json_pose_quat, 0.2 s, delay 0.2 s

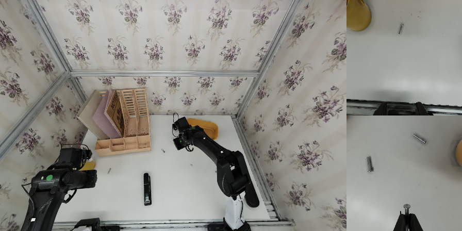R 417 -87 109, 33 19 -93, 46 -89 -2, 3. L 181 314 211, 33 3 -94, 7 -100 -1, 28. Camera -63 -26 883, 68 -3 -73, -2 -100 2
{"right": {"position": [0.417, -0.087, 0.109], "rotation": [0.054, -0.954, -0.229, -0.184], "gripper": 0.003}, "left": {"position": [0.181, 0.314, 0.211], "rotation": [0.010, -0.985, -0.035, -0.169], "gripper": 0.028}}

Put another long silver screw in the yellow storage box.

{"right": {"position": [0.481, -0.121, 0.116], "rotation": [0.056, -0.970, -0.138, -0.194], "gripper": 0.000}}
